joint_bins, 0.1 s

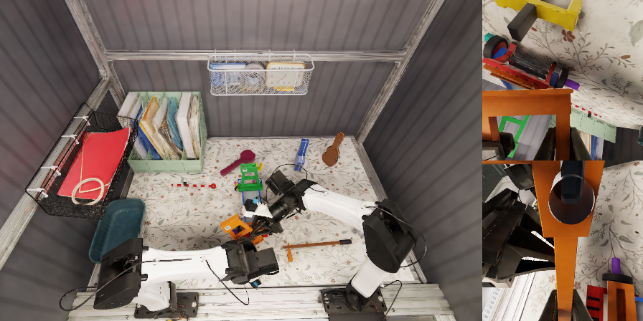R joints 38 100 68 -42 -55 -46, 188 20 139, -40 73 -56, 91 24 -34, 10. L joints -78 83 53 -51 -43 78, 159 69 116, 67 2 -75, -36 89 -30, 12. Camera -107 67 894, 63 -1 -78, -2 -100 0

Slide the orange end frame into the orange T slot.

128 126 126 131 127 129 0 128 128 128 128 128 128 0
